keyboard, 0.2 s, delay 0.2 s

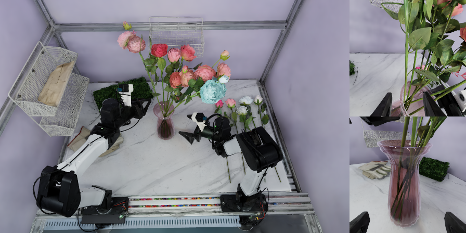R 44 849 526, -91 10 41, 41 0 91, 94. L -135 715 566, 62 19 76, 74 -46 -49, 40. Camera 994, -1 83 56, 100 1 0

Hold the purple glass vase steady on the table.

R> a25 f5 w8 i1 j2 L> x1
